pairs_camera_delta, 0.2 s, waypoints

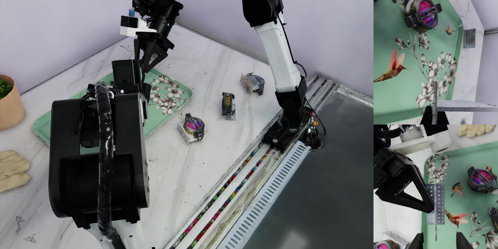R -122 -161 775, -41 91 -4, -75 -32 58, 33. L -137 -72 772, -10 -19 98, 26 -95 -16, 2. Camera 648, 1 -66 -75

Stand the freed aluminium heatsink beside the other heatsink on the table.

R: position x=-2 y=+19 z=+3 rotation rx=+0.1 ry=+0.6 rz=+0.0 grip=-1 | L: rotation rx=+0.6 ry=-0.2 rz=+0.5 grip=-2
